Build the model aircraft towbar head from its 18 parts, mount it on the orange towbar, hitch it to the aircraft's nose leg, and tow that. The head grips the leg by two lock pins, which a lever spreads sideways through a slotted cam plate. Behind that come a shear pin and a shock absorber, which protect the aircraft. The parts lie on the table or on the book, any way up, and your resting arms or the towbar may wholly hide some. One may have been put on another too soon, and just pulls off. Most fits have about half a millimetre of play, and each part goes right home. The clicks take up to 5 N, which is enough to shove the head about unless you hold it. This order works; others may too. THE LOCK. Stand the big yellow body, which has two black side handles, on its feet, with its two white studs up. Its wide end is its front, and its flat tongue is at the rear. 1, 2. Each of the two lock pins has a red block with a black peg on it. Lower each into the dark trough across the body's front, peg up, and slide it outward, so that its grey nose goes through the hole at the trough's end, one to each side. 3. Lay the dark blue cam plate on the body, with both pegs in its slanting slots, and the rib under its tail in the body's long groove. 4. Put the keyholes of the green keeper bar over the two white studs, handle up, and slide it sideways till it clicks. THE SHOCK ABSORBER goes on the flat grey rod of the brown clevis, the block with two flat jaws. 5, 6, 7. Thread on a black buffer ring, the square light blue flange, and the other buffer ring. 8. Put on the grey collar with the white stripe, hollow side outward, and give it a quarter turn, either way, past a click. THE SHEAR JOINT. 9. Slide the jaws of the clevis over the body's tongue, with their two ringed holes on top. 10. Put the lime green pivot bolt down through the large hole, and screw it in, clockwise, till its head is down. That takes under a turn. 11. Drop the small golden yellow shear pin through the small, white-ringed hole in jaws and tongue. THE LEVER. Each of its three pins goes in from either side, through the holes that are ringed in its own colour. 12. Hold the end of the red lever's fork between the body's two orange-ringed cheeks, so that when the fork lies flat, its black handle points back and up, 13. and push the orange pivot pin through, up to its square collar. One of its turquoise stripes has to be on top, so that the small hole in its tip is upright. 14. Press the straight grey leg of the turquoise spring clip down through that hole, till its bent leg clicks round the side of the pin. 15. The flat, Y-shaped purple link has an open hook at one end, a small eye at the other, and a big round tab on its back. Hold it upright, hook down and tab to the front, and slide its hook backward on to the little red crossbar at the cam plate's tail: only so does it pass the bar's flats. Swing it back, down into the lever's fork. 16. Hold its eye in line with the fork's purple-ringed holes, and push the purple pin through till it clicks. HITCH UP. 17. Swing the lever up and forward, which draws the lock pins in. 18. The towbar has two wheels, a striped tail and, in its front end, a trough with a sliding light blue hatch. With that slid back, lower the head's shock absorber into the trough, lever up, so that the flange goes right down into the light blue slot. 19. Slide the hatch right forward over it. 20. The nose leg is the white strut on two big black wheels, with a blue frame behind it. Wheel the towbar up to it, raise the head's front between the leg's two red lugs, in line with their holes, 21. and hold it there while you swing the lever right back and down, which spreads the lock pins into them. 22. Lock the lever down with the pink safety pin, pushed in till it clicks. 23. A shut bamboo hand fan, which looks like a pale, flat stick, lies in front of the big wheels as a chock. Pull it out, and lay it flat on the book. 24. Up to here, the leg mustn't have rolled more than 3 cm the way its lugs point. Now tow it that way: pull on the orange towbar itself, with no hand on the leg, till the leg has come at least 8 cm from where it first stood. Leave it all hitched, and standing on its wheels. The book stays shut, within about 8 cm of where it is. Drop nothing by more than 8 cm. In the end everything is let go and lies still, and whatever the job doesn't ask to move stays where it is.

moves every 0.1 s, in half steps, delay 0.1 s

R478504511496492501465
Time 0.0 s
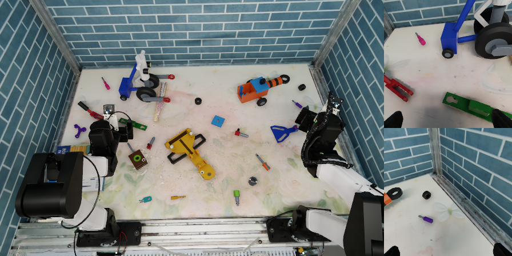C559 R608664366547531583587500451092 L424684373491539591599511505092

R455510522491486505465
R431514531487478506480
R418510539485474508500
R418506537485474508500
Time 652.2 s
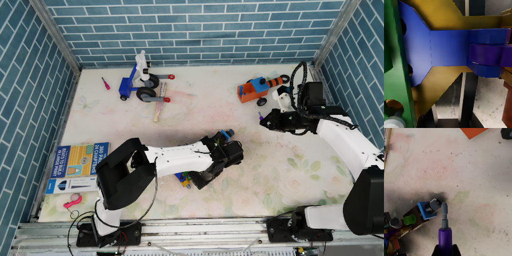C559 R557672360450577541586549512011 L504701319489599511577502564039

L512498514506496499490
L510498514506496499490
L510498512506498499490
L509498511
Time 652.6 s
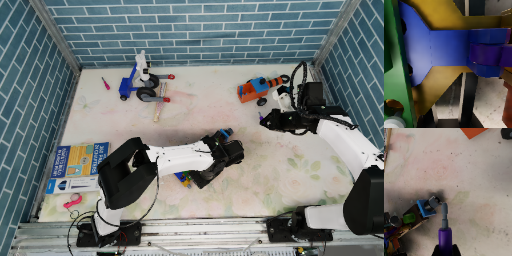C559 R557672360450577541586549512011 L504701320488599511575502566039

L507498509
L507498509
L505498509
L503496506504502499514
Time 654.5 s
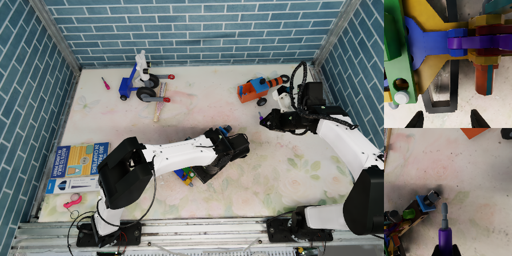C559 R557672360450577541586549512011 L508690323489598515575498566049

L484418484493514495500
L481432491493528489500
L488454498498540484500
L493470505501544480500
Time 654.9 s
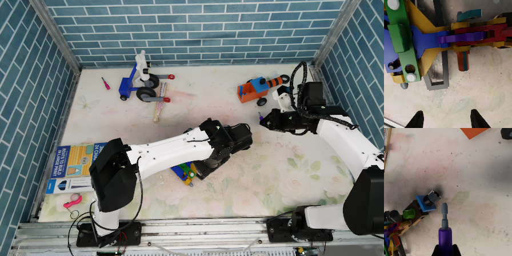C559 R557672360450577541586549512011 L508678324496598518582493557049

L501492510503548478500
L510502514507550477500
L518502517512552475500
L522498519516552472500
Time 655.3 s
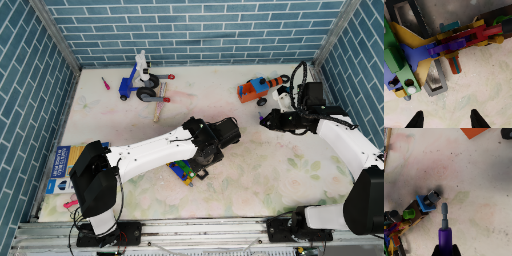C559 R557672360450577541586549512011 L506679326507597522591485538049

L523492521520552471500
L523490521522552471500
L523486521526552471500
L523486521528552474500
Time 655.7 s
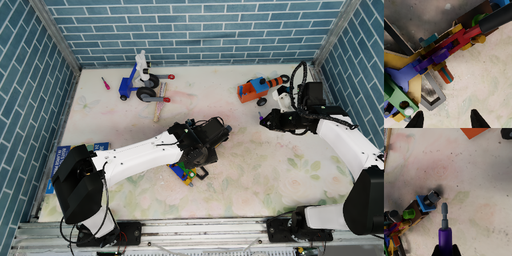C559 R557672360450577541586549512011 L505680330521594528596474513049

L521484521532550474500
L521480521534550474500
R477508491500492500491 L520476519536548477500
R456516480500484500491 L518472519540548477500
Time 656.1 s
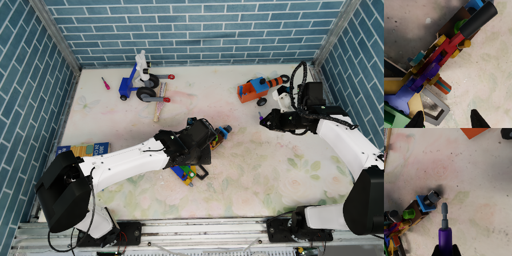C559 R555672359450577539586549514011 L504681333536586536593468485049

R436524469500476500490 L518470515537544479500
R428524466502472500490 L516470512535538481500
R426520467504472501491 L519468511533536480500
R428518466504472501490 L515468508533532482500
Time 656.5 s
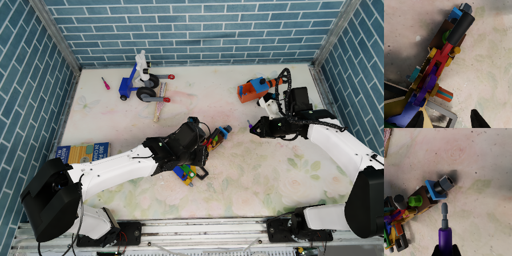C559 R543677352445578529583549526011 L503680335545579542588469465049

R431520462504472501490 L511470508533532482500
R433522460504472503491 L511468506532530484500
R455514475504482503491 L514470504524524485500
R455514474506482503490 L514468504526524486500
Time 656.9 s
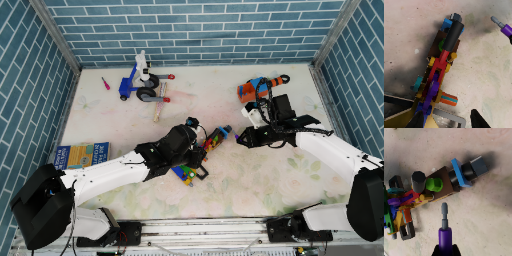C559 R534680345441579520579549536011 L502679336550573547584473453049

R450516467506478503490 L510470503530524486500
R442520453504474503491 L504472501532526486500
R442524450504472503491 L504470501534526487500
R448526452504474503491 L506466501536526487500
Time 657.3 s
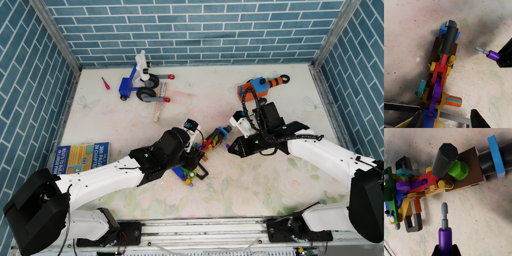C559 R526684337439579512573549547011 L500678336555567551579479443049

R454528455504476503491 L508466501534526487500
R466520471502482502491 L512468500528522486500
R475526488502490502490 L510470499530522486500
R482534501502494502490 L506472497532522488500
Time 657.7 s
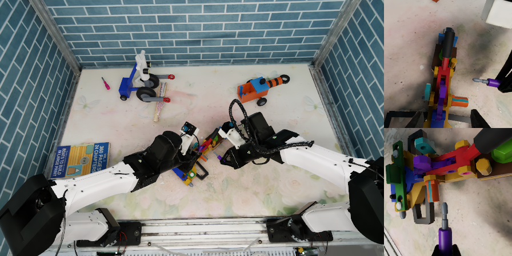C559 R520687330438578506568549555011 L499678337559560554574487434049

R484542502 L503472496532522488500
R486538502 L506468497530520488500
R484522512 L510470497524518485500
R483514518 L513476496520516487500
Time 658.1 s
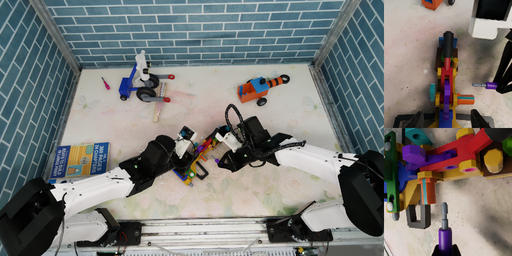C559 R519692330438578505567549556011 L497678337562553557570496428049

R483512520 L511482495518514486500
R481510522 L511484493518512488500
R479506523 L509488493516512488500
R480500526 L511486495514512488500
